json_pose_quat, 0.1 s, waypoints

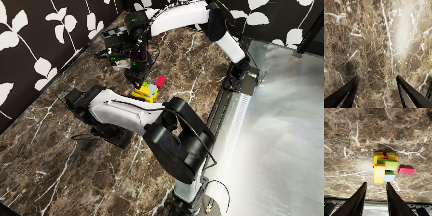R 327 8 119, 3 2 -100, 3 -100 -2, 40. L 292 235 98, -1 -17 -99, -100 1 1, 80. Camera 27 455 740, 24 -51 -83, -91 -42 0
{"right": {"position": [0.327, 0.008, 0.119], "rotation": [0.010, -1.000, -0.016, -0.014], "gripper": 0.040}, "left": {"position": [0.292, 0.235, 0.098], "rotation": [0.063, 0.700, -0.709, 0.056], "gripper": 0.080}}

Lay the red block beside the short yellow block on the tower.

{"right": {"position": [0.313, -0.037, 0.130], "rotation": [0.009, -0.969, -0.242, -0.048], "gripper": 0.048}, "left": {"rotation": [0.062, 0.702, -0.707, 0.054]}}
